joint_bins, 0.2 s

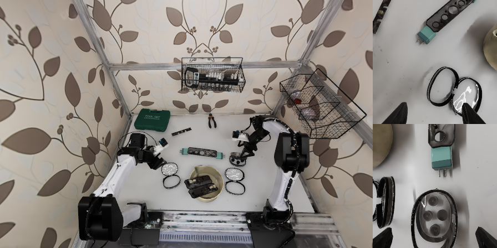R joints -3 119 91 -75 -29 -83, 346 -234 89, -16 50 -85, 95 -15 -26, 93. L joints -2 69 49 -46 28 45, 266 218 150, 36 -48 -80, -79 -61 1, 62. Camera -145 48 887, 66 4 -75, 1 -100 -4

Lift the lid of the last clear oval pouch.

132 101 102 157 139 138 255 128 128 128 128 128 128 172
